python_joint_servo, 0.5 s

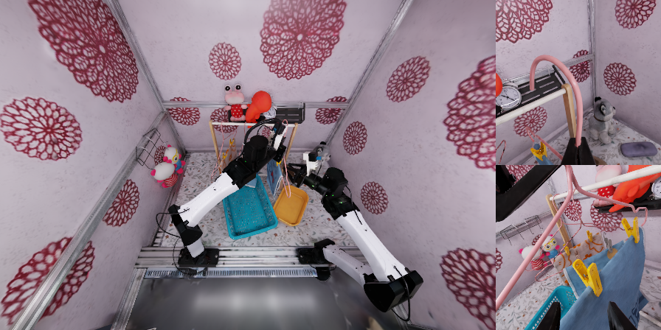R joints 17 55 54 -4 -29 16, 292 -126 380, 68 73 -7, 68 -67 -30, 40. L joints -51 100 113 -16 -9 4, 346 -89 495, 74 -67 -2, -67 -74 -10, 4. Camera -112 56 891, 63 0 -77, 0 -100 0
right.servo_j([0.291, 0.962, 0.949, -0.070, -0.513, 0.277])
right.gripper.move(0.040)
left.servo_j([-0.888, 1.737, 1.979, -0.276, -0.160, 0.079])
left.gripper.move(0.004)

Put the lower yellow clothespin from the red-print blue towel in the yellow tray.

right.servo_j([0.279, 1.084, 0.980, 0.038, -0.586, 0.280])
left.servo_j([-0.890, 1.744, 1.989, -0.290, -0.159, 0.075])
left.gripper.move(0.000)
